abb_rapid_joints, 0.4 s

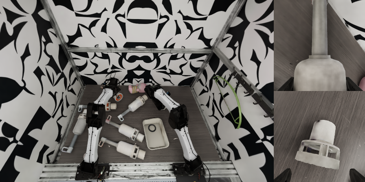R joints 26 142 133 -84 31 96, 462 -184 82, 17 -49 -85, -94 -35 1, 87. L joints -10 141 123 -38 -10 -55, 602 227 67, 56 9 -83, 63 -69 35, 70. Camera -91 66 900, 65 -5 -76, -3 -100 4
T_ROB_R: MoveAbsJ [26.1,142.1,132.9,-84.1,30.9,95.7], vmax, fine, tool0;
T_ROB_R: g_MoveTo 86.7;
T_ROB_L: MoveAbsJ [-10.1,140.6,122.6,-37.8,-10.3,-54.6], vmax, fine, tool0;
T_ROB_L: g_MoveTo 70.3;

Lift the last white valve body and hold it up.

T_ROB_R: MoveAbsJ [24.1,135.8,129.7,-81.5,26.0,80.5], vmax, fine, tool0;
T_ROB_R: g_MoveTo 87.4;
T_ROB_L: MoveAbsJ [-15.0,128.5,117.5,-42.3,-13.5,-57.8], vmax, fine, tool0;
T_ROB_L: g_MoveTo 57.4;
